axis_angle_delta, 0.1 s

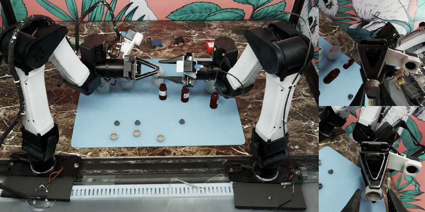R 240 -17 167, 0 100 -1, 72 1 69, 40. L 239 4 169, 1 -100 -2, -68 -2 73, 22. Camera -576 -33 862, 69 2 -72, 3 -100 0

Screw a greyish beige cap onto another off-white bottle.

right position: 0.3 -0.1 -0.5; rotation: -0.19 0.95 -0.26 5.6; gripper: 4.0
left position: 0.7 2.9 -0.7; rotation: 0.36 0.82 0.45 10.3; gripper: 0.0
